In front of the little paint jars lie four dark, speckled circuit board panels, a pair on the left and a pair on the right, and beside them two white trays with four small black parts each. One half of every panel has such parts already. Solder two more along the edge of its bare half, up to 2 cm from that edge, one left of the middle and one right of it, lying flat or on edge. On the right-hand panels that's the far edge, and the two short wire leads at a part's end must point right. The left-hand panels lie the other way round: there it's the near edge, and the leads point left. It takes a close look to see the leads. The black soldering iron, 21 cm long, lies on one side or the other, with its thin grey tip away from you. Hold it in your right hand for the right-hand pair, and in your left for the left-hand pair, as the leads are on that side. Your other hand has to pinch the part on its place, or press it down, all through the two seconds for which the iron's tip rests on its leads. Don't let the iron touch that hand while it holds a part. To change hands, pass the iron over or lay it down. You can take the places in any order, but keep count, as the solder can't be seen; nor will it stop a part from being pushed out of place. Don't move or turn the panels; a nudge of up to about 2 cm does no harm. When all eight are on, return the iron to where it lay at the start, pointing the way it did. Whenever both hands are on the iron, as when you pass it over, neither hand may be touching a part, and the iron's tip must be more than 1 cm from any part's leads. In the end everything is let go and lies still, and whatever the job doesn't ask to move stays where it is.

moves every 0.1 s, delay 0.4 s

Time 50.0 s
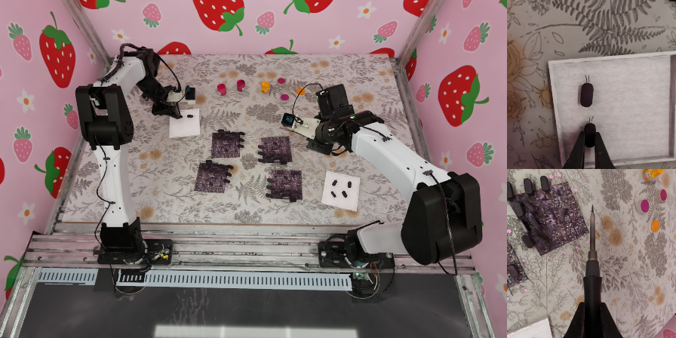C563 R538680370485584552532454583015 L430704408534594500505498400009

R500518498 L546490486
R500518498 L545492491501498497492
R500518498 L542491494502497497492
R499518498 L541490496503497497492
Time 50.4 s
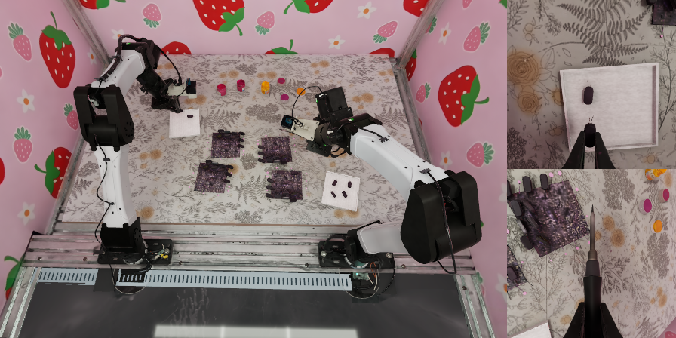C563 R538683369485584552532455583015 L436697406534594499504498400009

R499518498 L542490496504497497492
R499517498 L543490496504497497492
R500516498 L543490496503497497492
R500515498 L543490496503497497492
